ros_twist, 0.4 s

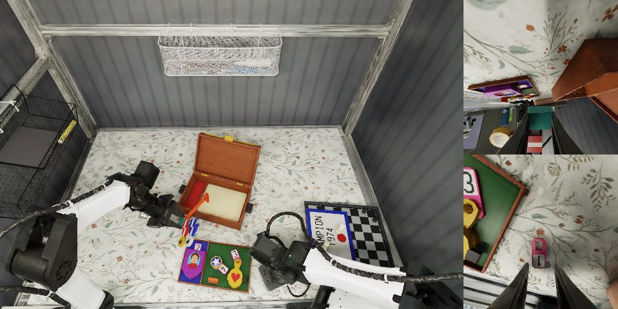R 110 -177 25, 18 6 -98, 38 -93 1, 40. L 257 112 86, -9 -63 -77, 95 -28 12, 31. Camera -122 -49 882, 63 -1 -77, -2 -100 0

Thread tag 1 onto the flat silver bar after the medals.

right_twist: {linear: {x: -0.001, y: -0.001, z: -0.024}, angular: {x: 0.00, y: 0.00, z: 0.00}}
right_gripper: {position: 0.039}
left_twist: {linear: {x: 0.002, y: -0.001, z: 0.000}, angular: {x: 0.00, y: -0.01, z: 0.00}}
left_gripper: {position: 0.000}
